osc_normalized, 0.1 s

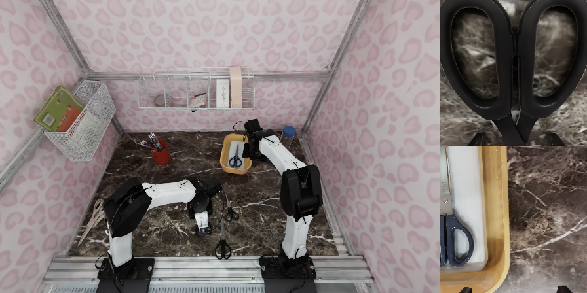R 443 -216 140, 37 -7 -93, -22 -97 -1, 56. L 208 35 16, -1 1 -100, -23 97 1, 43. Camera -113 -59 885, 64 1 -77, 0 -100 -1

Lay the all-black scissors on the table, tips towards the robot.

[0.000, 0.000, 0.000, 0.000, 0.000, 0.000, -0.27, 0.000, 0.001, -0.008, 0.000, 0.000, 0.000, 0.05]
